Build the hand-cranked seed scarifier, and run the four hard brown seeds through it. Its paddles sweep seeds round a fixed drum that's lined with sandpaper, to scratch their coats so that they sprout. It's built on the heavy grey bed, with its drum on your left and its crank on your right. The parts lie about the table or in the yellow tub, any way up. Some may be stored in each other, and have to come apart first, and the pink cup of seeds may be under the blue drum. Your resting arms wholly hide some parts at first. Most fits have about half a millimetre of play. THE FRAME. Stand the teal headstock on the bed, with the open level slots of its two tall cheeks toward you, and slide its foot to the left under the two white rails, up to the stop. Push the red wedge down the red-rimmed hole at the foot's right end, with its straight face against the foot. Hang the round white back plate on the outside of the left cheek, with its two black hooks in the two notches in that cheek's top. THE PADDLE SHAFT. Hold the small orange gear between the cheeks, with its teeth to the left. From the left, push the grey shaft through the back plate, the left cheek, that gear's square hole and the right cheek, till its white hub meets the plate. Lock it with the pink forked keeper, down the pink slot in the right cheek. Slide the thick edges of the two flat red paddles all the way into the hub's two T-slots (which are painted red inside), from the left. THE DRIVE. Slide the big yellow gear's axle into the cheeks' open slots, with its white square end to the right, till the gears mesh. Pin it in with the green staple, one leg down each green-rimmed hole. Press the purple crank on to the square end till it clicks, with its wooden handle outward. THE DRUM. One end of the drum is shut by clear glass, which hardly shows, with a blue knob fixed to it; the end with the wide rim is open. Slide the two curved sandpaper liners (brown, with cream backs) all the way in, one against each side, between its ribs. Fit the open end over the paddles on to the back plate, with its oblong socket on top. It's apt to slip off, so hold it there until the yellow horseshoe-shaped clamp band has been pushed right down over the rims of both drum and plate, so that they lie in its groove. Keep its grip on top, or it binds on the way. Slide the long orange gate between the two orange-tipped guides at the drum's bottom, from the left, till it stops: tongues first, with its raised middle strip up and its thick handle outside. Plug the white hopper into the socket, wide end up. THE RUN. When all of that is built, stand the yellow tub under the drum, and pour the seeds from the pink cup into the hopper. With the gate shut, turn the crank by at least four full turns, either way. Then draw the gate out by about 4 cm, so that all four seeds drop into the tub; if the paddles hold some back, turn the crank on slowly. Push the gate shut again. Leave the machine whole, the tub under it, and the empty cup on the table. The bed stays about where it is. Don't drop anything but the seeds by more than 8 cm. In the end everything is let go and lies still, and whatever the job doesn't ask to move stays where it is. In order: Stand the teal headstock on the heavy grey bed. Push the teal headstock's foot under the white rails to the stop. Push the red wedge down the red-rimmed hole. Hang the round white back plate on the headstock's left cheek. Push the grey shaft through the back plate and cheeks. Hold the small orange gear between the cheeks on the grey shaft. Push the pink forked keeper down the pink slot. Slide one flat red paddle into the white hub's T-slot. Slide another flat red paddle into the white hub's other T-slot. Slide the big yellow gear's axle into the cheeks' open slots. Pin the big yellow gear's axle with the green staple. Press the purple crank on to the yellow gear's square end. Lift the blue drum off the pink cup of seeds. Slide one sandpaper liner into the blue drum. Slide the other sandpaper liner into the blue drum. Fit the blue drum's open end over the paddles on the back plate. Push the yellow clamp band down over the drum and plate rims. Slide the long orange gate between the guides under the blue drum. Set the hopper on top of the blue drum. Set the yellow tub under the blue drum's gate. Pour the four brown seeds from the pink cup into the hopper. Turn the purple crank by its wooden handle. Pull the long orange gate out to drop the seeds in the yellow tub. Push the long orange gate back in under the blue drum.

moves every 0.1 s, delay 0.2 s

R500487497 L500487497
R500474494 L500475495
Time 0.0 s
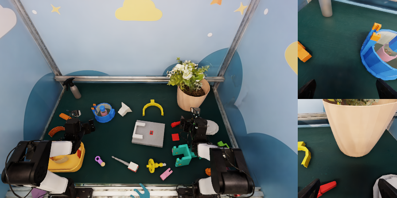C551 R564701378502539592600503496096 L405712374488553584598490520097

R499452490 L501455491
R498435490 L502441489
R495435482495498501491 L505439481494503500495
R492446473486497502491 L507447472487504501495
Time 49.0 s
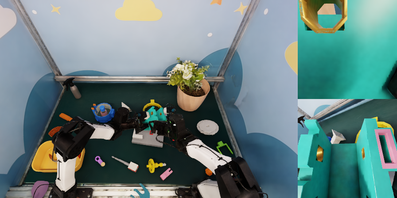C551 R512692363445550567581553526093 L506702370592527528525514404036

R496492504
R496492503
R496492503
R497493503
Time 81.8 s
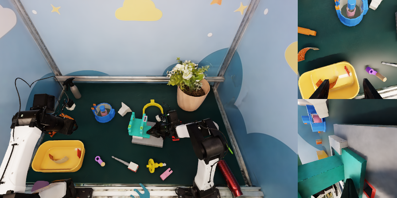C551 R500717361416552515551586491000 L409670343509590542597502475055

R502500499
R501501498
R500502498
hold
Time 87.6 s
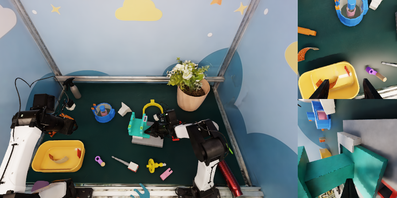C551 R496714360414549513548587492000 L409670343509590542597502475055

R486505510
R486506510
R488505509
R488504508
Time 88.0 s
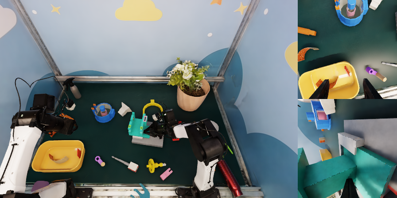C551 R495714360414549513548587492000 L409670343509590542597502475055

R488503508
R488503508
R488503508
R488502507503500500500
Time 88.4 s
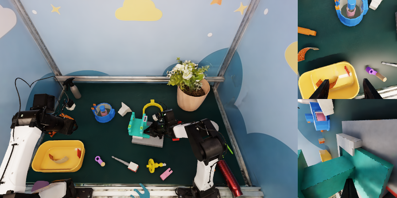C551 R495714360415550514549587490000 L409670343509590542597502475055

R488499506504499501500
R500500500500500500500
hold
hold
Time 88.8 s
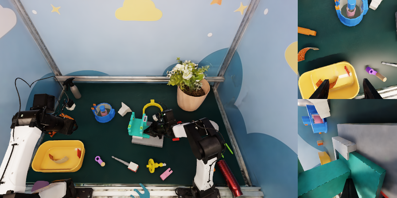C551 R495716361416551515550586488000 L409670343509590542597502475055

hold
R511500499500500500500
R524499499500501499500
R529492500496505495500
R532486500492509491500
R527477499489512487500
R524474502488514485500
R526477503486517482500
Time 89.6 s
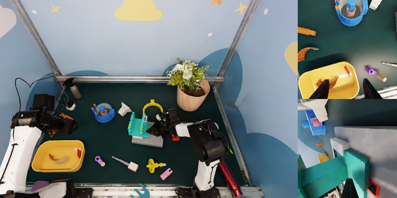C551 R499715362418554516552584484000 L409670343509590542597502475055

R529482500483518481500
R532485497482520480514
R532485496482520479507
R532483494483520479515
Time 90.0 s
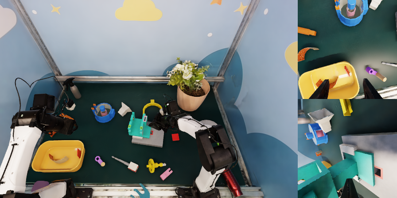C551 R504703366429567523560574471001 L409670343509590542597502475055

R532481494484520478509
R533483493485520478522
R535486492486520477515
R536494492486520477515
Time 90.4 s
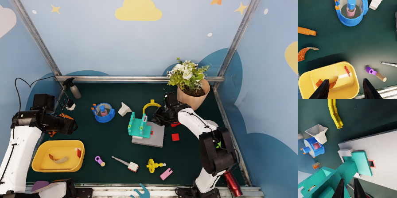C551 R508697369444579525565561455017 L409670343509590542597502475055

R537503492486520476508
R537515492486520475505
R537524493486520475500
R538528494488520474500
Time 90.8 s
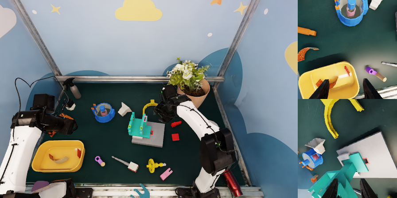C551 R514689371465589528566545440038 L409670343509590542597502475055

R538529497490520474500
R538528498493520474500
R538527499495519474500
R538526500497518473500
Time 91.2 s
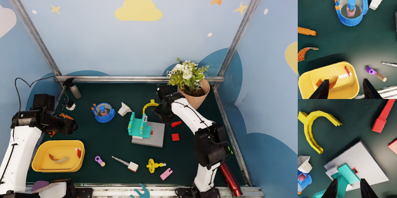C551 R520696372488596524563526427038 L409670343509590542597502475055

R537524501498517474500
R533517500498514478500
R531513499499512480500
R529510498500511482500
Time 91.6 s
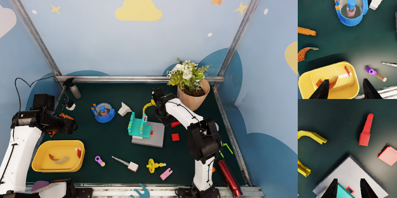C551 R525704374508597523557514419038 L409670343509590542597502475055

R528510497500509483500
R526510496499508484500
R524509495498507486500
R523509494498507487500
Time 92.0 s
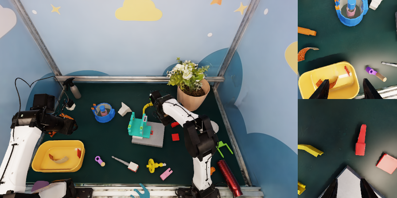C551 R530708376523594524551509414038 L409670343509590542597502475055

R522508495498506487500
R522508495498506487500
R521508495498505488500
R519505495498505490500
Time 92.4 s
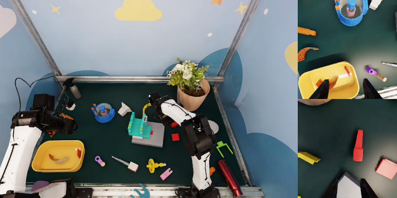C551 R532710376531592524548507413038 L409670343509590542597502475055

R517502494498504491500
R516501494498503492500
R516501493497503493500
R516501493497503493500
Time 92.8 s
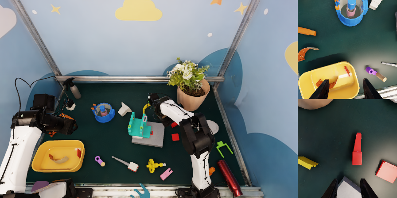C551 R533711377534591524547506412038 L409670343509590542597502475055

R514502493496502494500
R512502494497502495500
R508501495498501497500
R504500497
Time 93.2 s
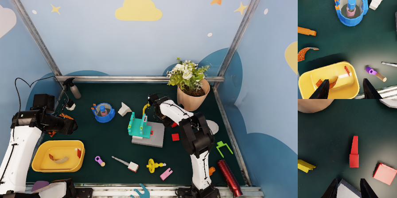C551 R535711376538589523546503411038 L409670343509590542597502475055

R503500498
R502500499
hold
hold
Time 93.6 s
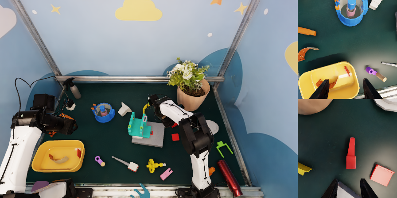C551 R536711375541589522545501411038 L409670343509590542597502475055

R506509500
R510516501499501501500
R509514503
R505513507
R501514508
R501517505500497501500
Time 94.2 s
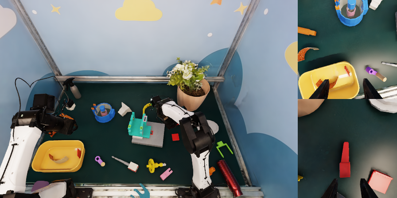C551 R540714374542589519543499410038 L409670343509590542597502475055

R501517505
R500513505
R500511506
R500511506
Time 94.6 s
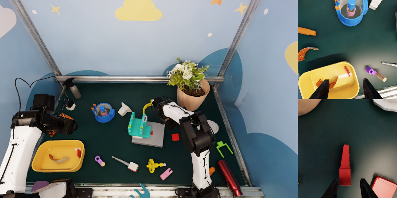C551 R541718375542589519543500410038 L409670343509590542597502475055

R501512505
R501514504
R500512504
R498509504
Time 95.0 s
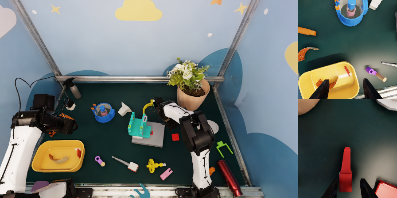C551 R542720376541589520543500410038 L409670343509590542597502475055

R497506504
R497505503
R497505502
R498504502
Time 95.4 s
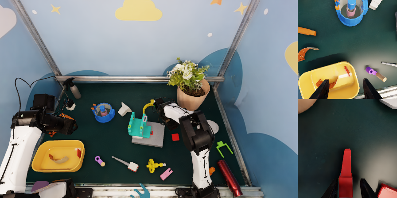C551 R543722376541589520544500410038 L409670343509590542597502475055

R498503501
R498502500
hold
hold
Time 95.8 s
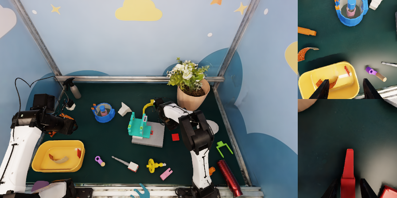C551 R543722377541589521545500411038 L409670343509590542597502475055

hold
R499500499499500501462
R500500499500500501462
R500500499500500500482
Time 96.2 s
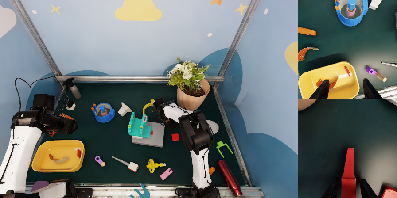C551 R542723377540589521545500411029 L409670343509590542597502475055

R500500499500500500482
R500500499500500500482
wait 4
R500488499 L508500499500504497500
R499476499 L516499498500508495500
R495467496498493500490 L528499496499513490495
R490458495498487500490 L536499494499518487495
R486452496499480500490 L542499492498520485494
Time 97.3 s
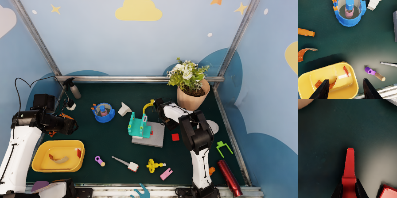C551 R542722376541589519545498411019 L410670343512590542596499473054

R483451497500476500490 L544499492498522484500
R480453496499473500490 L546499491498522483495
R480457495498472499490 L546499491497522482500
R481459494498471499490 L546499490497522481495
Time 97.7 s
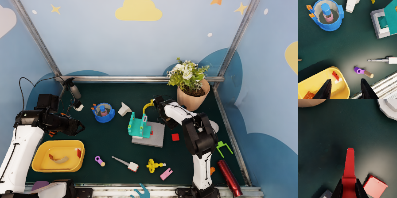C551 R540714373538590521559494420019 L421669342531587538589488456047

R481459494499471499490 L546499489496522481500
R481458494499471499490 L546499488497522481495
R481458494500471498490 L547498488497522480500
R481459493500471498490 L547498488497521480500
